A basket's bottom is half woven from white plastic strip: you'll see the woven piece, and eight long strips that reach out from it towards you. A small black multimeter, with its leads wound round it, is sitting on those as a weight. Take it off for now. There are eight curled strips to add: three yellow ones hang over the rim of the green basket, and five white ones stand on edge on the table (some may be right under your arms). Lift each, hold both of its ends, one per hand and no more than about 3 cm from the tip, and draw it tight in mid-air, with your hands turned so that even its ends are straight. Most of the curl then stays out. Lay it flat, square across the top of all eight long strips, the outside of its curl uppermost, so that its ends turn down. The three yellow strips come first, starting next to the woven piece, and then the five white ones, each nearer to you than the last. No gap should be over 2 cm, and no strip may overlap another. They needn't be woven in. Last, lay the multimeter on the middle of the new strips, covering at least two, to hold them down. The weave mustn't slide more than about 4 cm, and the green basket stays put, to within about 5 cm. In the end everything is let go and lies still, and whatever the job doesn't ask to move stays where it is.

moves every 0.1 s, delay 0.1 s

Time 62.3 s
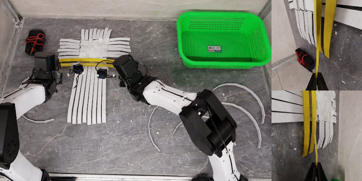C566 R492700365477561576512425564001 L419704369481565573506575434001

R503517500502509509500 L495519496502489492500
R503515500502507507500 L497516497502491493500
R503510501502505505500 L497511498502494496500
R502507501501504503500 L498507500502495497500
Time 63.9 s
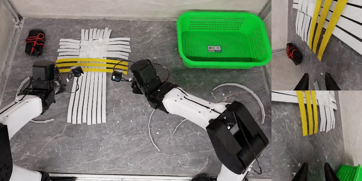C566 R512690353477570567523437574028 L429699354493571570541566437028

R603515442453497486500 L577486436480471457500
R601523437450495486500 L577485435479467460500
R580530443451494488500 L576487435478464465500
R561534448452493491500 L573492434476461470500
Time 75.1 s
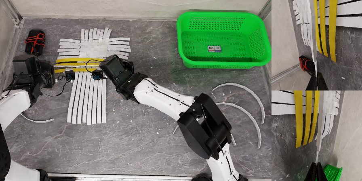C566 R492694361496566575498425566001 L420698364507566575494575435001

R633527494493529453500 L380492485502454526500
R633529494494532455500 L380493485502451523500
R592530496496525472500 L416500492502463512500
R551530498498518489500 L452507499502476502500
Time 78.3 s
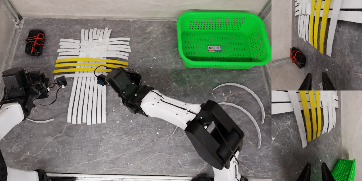C566 R496697351494564576522426564018 L414700354509564576518574435017

R505504498 L498503500
R503501499 L499502501
L499502501
L499502501
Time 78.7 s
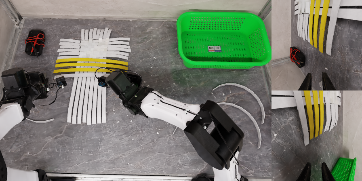C566 R497698351496565576521426564018 L414700354509565576518574435017

L499502501
L499502501
hold
L499499502
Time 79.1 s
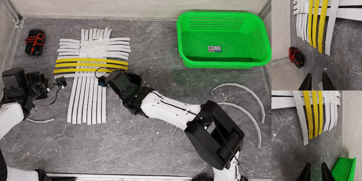C566 R497697351496565576521426564018 L414701354509565575518573434017

L499498502
L499498501
hold
hold
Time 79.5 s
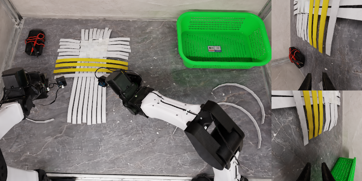C566 R498697351496565576521426564018 L414701354509565575518574435017

hold
R511494496498504504510 L499496495498495495511
R522488492496508507510 L499492489496491490511
R538475486495515515506 L499490485492482482506
R548466484494520522500 L499486484490474476500
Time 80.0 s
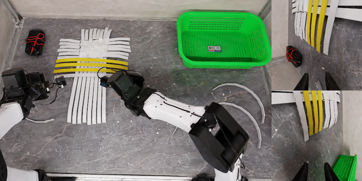C566 R502694348496566575528429564027 L413701352508568573527569433028

R556464483493523526500 L500487483488469471500
R557465482492523527500 L502492480486466469500
R557471480491523526500 L504497475485465468500
R557476479490522526500 L506497473484464469500
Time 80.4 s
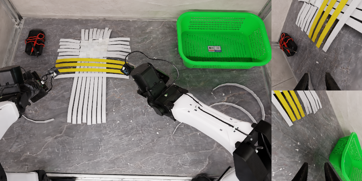C566 R519680344497566575557440556027 L412698349506573569558553438028

R555483482489523527500 L505496472485462470500
R553487484488523528500 L506495472485461471500
R539499490488521527500 L506496471485460472500
R526508494488519526500 L506497470485460474500
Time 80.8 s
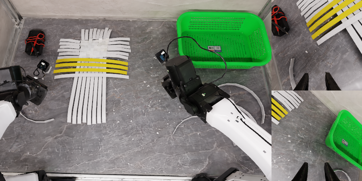C566 R541669340497569572586466537027 L412697342504581558591522463028

R510516497490513520500 L505497470486459475500
R500518499491509516500 L505497469486458477500
R496513500494505510500 L504497469486457478500
R496510501496502506500 L504497469486456480500
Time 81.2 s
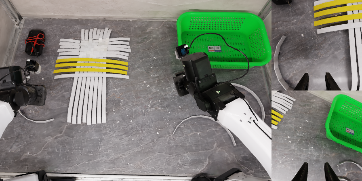C566 R544671339493573568595483528027 L413697335503588548600497500028

R497509501496501503500 L503498469486455481500
R498509502497500502500 L503499469486455483500
R499508502497500501500 L503500470487454484500
R499508502497500501500 L503501470487454486500
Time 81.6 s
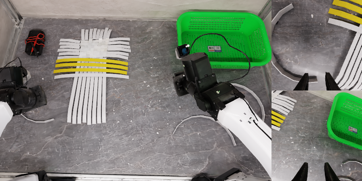C566 R544671339492573567595486527027 L413698328501593538591483538028

R499508502 L502503471486453488500
R499507502 L501505471485453490500
R499503501 L501506473486452491500
L500508473485451493500
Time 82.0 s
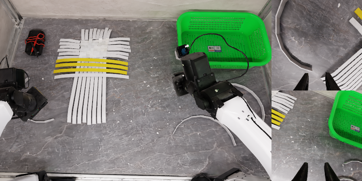C566 R544674339492575565595487527027 L413699321499597525559480578028

L500510475485451494500
L500510477485451495500
L499510479486451497500
L499511480486451499500
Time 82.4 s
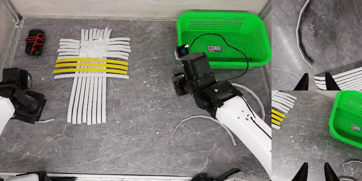C566 R544674339491575565595487527027 L413702316498599514516487598028

L500514483487455501500
L501516485488460502500
L502519487491473502500
L503520489493483502500
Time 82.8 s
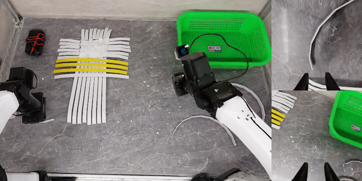C566 R544674339491575565595487527028 L414706314496600503478496597028

L502515490495491502500
L501512488495495502500
L500508486495498502500
L500507485494499503500
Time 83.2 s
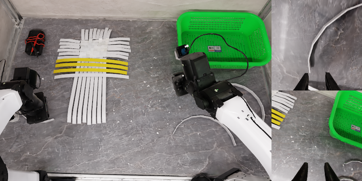C566 R544674339491575565595487527028 L414708315496600504471495596028

L500507484494499502500
L500507484494500502500
L500505486494500502500
L500502490496500501500
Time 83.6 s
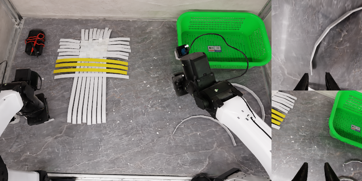C566 R544674339491575565595487527028 L414710313494600501470498595028

L500501493497500501500
L500501495
L500500496
hold
